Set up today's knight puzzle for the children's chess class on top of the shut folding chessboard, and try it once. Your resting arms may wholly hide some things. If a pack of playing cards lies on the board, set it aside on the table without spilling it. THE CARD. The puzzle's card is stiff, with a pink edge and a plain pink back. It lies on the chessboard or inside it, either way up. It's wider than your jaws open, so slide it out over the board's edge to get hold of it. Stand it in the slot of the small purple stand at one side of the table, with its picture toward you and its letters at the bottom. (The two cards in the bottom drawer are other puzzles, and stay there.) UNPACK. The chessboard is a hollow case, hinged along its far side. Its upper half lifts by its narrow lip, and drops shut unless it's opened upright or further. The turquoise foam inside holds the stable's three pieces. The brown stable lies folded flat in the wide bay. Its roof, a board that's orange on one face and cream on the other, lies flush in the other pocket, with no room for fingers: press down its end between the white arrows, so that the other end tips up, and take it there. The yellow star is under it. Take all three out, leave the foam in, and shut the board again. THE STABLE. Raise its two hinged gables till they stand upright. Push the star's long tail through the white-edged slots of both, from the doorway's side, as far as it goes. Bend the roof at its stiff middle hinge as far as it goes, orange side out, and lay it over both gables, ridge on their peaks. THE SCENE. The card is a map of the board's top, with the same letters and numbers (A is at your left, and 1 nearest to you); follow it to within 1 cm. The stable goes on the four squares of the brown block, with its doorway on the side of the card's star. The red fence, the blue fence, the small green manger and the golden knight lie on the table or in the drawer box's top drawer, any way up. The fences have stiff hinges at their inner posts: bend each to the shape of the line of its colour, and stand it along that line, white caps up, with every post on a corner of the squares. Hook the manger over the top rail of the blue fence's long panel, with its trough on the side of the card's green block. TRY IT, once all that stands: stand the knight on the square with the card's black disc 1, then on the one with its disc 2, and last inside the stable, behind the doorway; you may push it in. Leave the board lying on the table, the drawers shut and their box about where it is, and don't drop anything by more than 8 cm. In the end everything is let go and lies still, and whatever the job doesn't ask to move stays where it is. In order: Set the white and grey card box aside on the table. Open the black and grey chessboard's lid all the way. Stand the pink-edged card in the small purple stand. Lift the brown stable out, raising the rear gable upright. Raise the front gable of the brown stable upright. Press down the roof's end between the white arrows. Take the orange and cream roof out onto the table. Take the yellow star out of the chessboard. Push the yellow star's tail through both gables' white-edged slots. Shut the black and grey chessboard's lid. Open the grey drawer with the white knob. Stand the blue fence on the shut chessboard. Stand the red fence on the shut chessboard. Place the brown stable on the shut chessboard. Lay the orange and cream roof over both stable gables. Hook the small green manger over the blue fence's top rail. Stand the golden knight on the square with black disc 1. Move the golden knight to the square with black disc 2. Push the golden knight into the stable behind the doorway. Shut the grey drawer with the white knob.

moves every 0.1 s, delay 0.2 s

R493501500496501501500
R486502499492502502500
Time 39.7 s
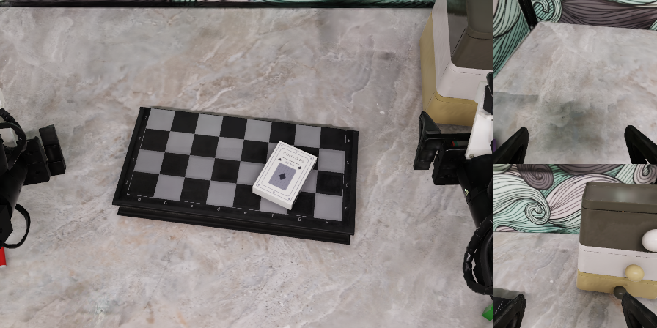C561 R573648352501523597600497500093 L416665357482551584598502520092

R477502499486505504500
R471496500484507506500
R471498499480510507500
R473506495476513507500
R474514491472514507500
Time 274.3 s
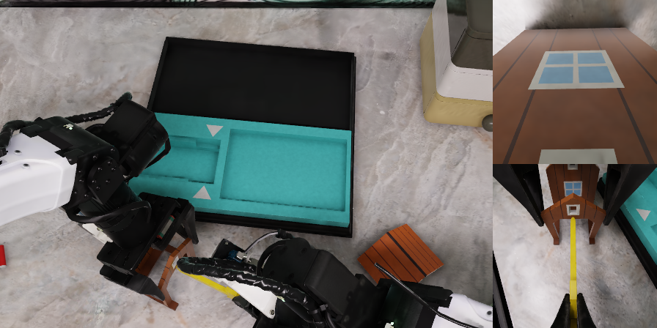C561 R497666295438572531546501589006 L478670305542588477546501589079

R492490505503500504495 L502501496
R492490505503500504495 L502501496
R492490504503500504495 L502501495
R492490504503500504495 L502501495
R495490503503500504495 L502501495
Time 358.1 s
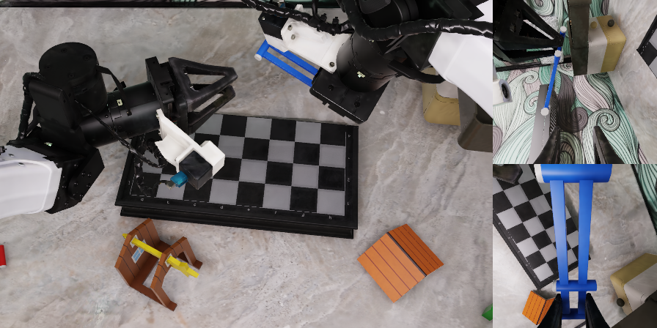C561 R524629347487594532556480581021 L499629351593506536489599512029

R494505496488506503490 L510500494503506502500
R497500497493505503490 L508500495501504501500
R497497500497503503490 L507500497500504501500
R497496503499503503490 L507500497500503501500
R496497506500502503490 L507500497500503501500
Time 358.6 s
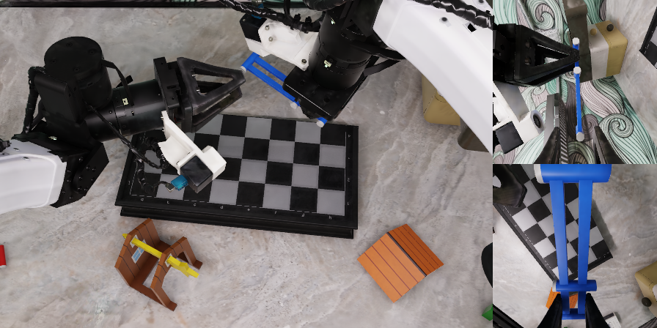C561 R522633344489598516560493580021 L501629350594506532488598518029

R496496507501502503490 L505500498
R495497508501502503490 L503502499
R496498506501502503490
R497499504
R499499503
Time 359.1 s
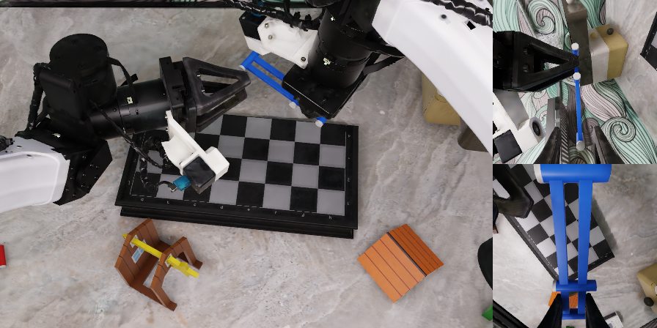C561 R521633345488598516561494579021 L502629349595506530487597519029

R499499503
R499499503
R499499503
R499499502
hold
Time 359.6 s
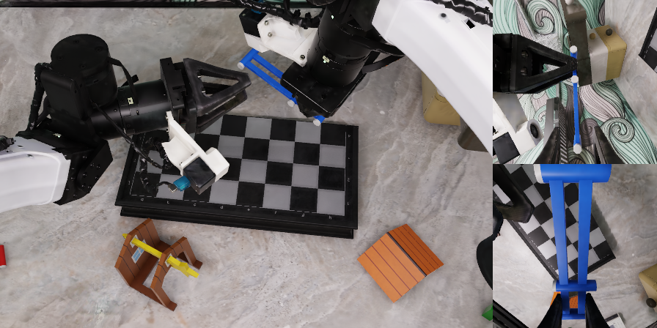C561 R521633345487598516562495578021 L502629349595507530487597519029

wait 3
L504499502500500499500
L508500503499500499500
L512500505
L514500506
L514500508
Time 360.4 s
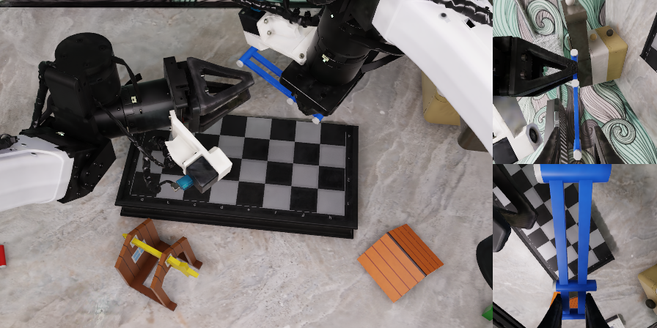C561 R520633346487598517562495578021 L505629349596507528488597519029

L514501508498498498500
L512502509498497499500
L511501508498497499500
L507499508499497499500
L505499507499497499500
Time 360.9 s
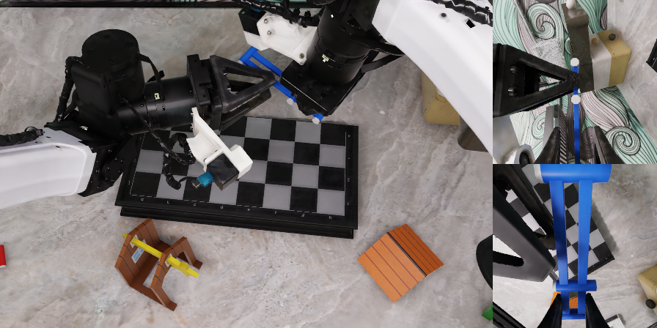C561 R520633346487598517562495578021 L511630350596506526488597519029

L501501506498497499500
L500502505498497499500
L499501504498497499500
L499501504498497499500
L499500503498498499500
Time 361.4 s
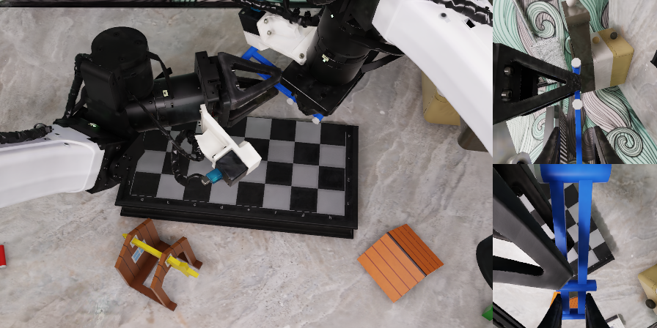C561 R520633346487598517562495578021 L512630351596506527489597519029

L500500503
L500500502
hold
hold
L500500500501499500470
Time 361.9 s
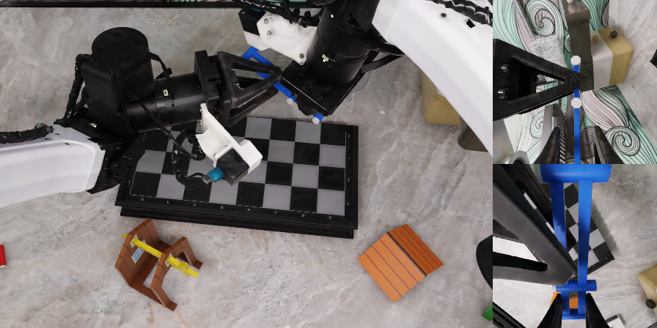C561 R520633346487598517562495578021 L512630352596506529489598517029

L500500500501500500470
L500501500500500500488
hold
hold
hold
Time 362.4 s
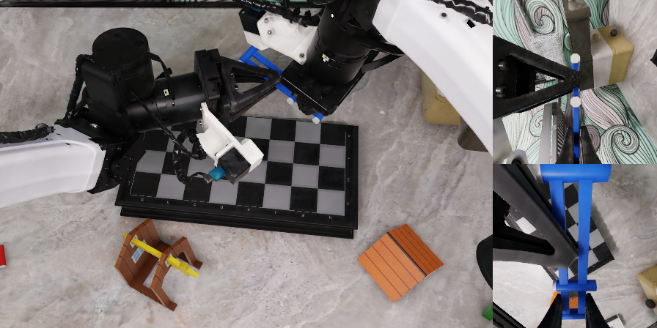C561 R521632346487598517562495578021 L512630352595506529489598517004

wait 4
R501501501503500503490
R501502502506500507490 L499500500499500498497
R500502502509499512490 L499500500499500497497
R499499503513499515490 L498497500498500496497
R498496504515498517490 L497494501498500495497
R497496506516498518490 L497494502498500494497
R495496507516498519490 L497495501498500494497
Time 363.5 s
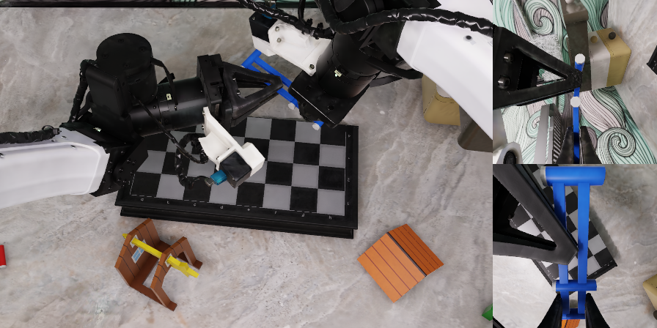C561 R521635345475593525563496578021 L513632352596505528490598515004

R495497507516498519490 L497497501497500494497
R494497507516498519490 L496496501497500494497
R494495507517498519490 L496495502498500494497
R494494508517498519490 L496494502498500494497
R493494508517497520490 L496494501497500494497
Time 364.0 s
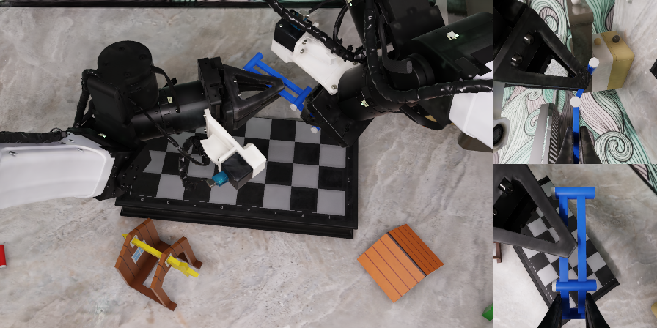C561 R521636346455580540563496578021 L513633352596502528495599511004

R493494507517497520490 L495494501497500494497
R493493507517498520490 L495494501497500494497
R493492507518498520490 L496493501498500493497
R493491507518498520490 L496493501498500493497
R494491506518498520490 L496492500498500493496
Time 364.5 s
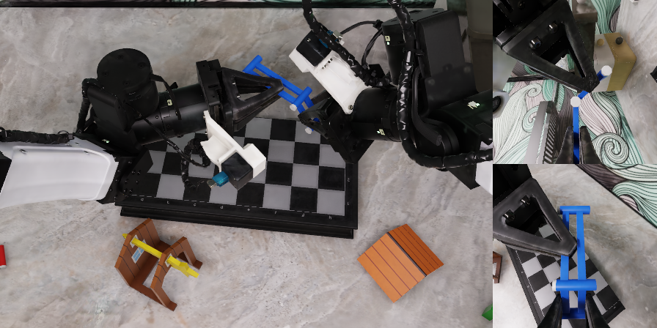C561 R520638347439560551562496578021 L513633352596498528500600506004

R494490506518499520490 L497491500498500493497
R495488505518499520490 L497490499498501493497
R496488505518499520490 L497490500498501493497
R496489505518499520490 L497492500497501493497
R496492505517499520490 L498494499497501494497
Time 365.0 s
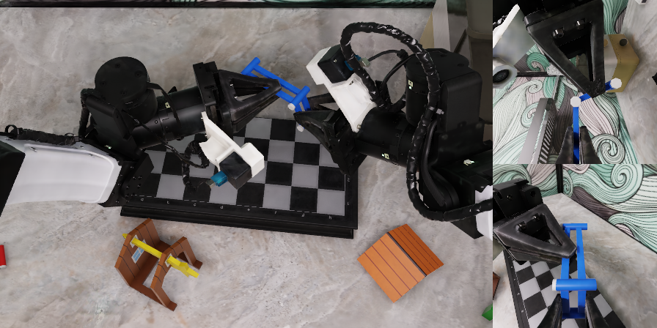C561 R519638348427534559561495579021 L513633352596494528506600502004

R497492503515500517490 L498495499498500495497
R498491501513500514490 L498494498498501495496
R500489501510500510490 L499492498499501496497
R501491500507501507490 L500493497500501497497
R502494499504501504490 L500496497
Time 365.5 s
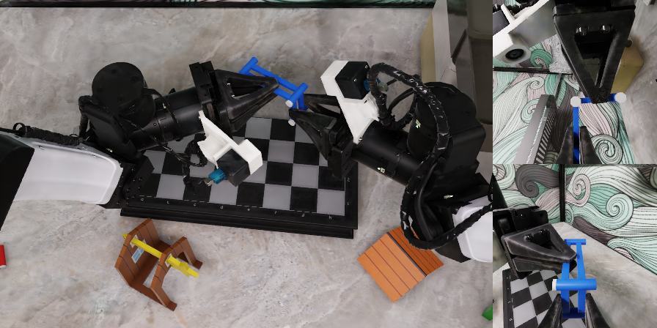C561 R517637349421511561561495579021 L512633353595490529511599499004

R502497499503501503490 L500498498
R503499499501502502490 L500500498
R502500499 L500501498
R502501499 L500502499
R502501500
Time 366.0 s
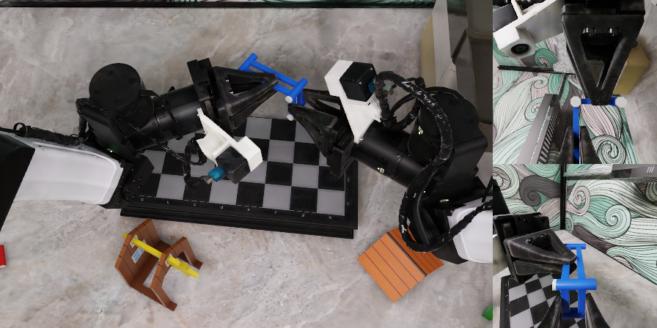C561 R517635349421506561561493579021 L512632353595488529513599499004

R502501501
R502501501 L499502500
R501501501
R501500501
hold
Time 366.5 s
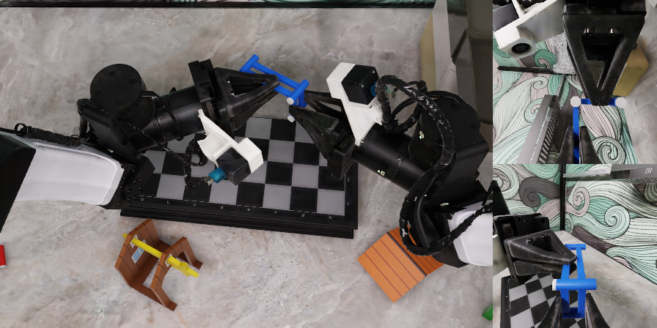C561 R517636349421506561561494579021 L512632352595488528513599499004

R501500502
R501500502
R501500502500501500526
R501500502500501500526
R501500501500500500522
R498499498
R497500496501496499500
R497499497501497499500
R503499493501497499500
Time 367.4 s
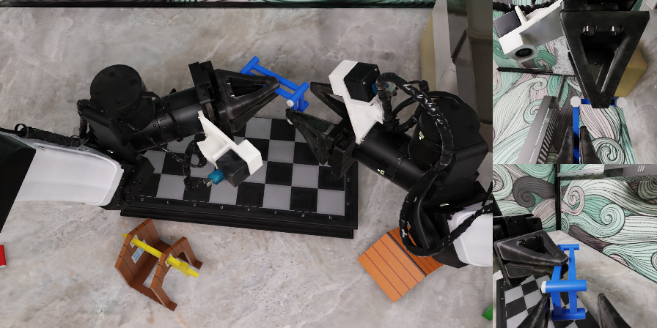C561 R518636350424506564564495577045 L512632352595489528512599499004

R508499489
R517498483500499501500
R521494476500500503500
R515486476495505514500 L501494501497500500497
R506481478491509525500 L502489501495500501497
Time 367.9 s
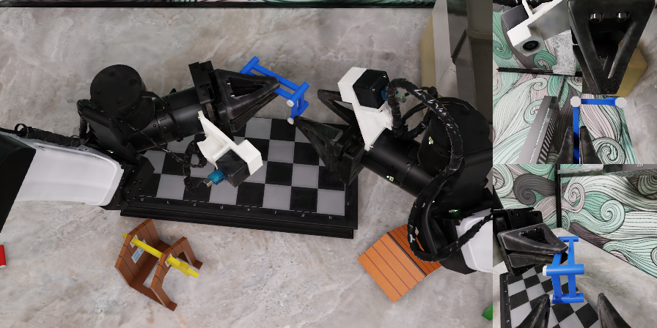C561 R523638346424508564564497577045 L512632352595489528512599499004

R502478482487514534494 L503485502489499503496
R502475485485518538494 L504478503484499504496
R507469489485521541493 L507477505478498505497
R511465491485524542500 L510483507472497507497
R514466492484525543495 L511498507466495510496
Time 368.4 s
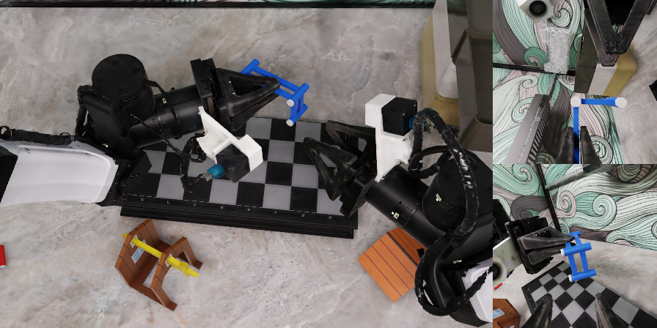C561 R523637337433499574570532564039 L513630352596497529507599486004

R516471492483525543500 L510509506461494513496
R518478495485523537500 L509517505459494514496
R518488498486520530500 L507518504459493515496
R517496500488516520500 L506519502462493515496
R513499500491512514500 L506522501464493515497
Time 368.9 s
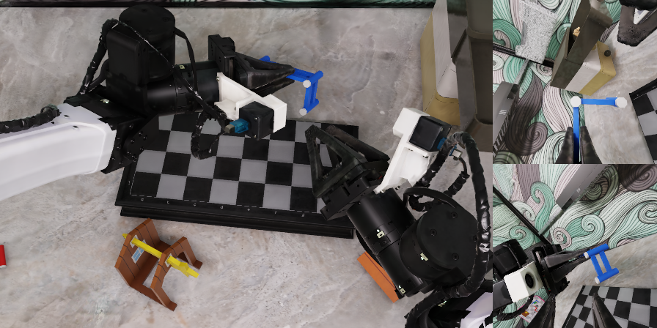C561 R523627333455487589558571539035 L517631356593523530495586449004

R509499500495508509500 L505528500467494514496
R506498500497505505500 L504534499469494513496
R503498500499503503500 L502535498472494513496
R501497499 L503530498475495512496
R500495498 L504524499477495511497
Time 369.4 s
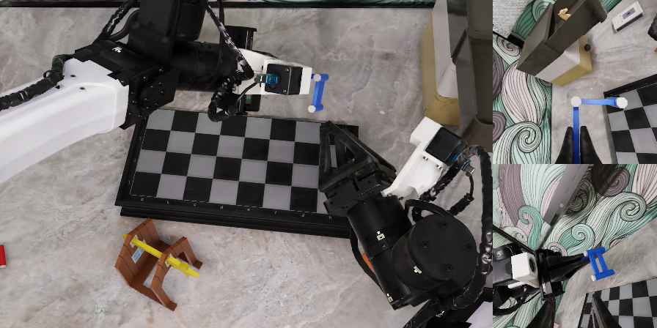C561 R527628333466490594553580528035 L519637357585547524487563423004

R500495498 L505521499478495511496
R500496499 L504522498478495511497
R500497500 L504524497478495511496
L503526496479496511496
L503526495480496511496
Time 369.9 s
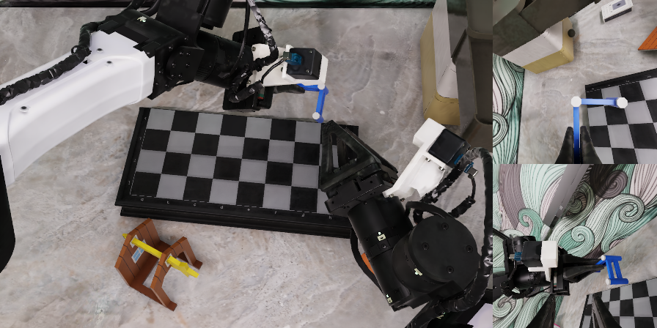C561 R527627333467489594552581528035 L521643358577562516485542411004

L503526495481496511496
L503525494481496511496
L502525494482496510497
L501525494483496510496
L501527493483496510496
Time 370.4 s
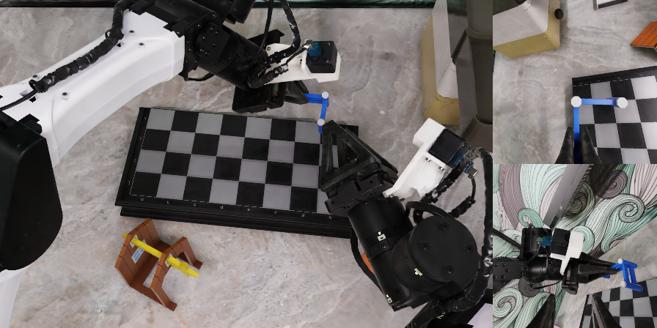C561 R527627333467489594552581528035 L523651359568573507485523404004

L501527493484496510496
L501529493485497509496
L500530492486497509496
L500526492489498507497
L500522492491498505496
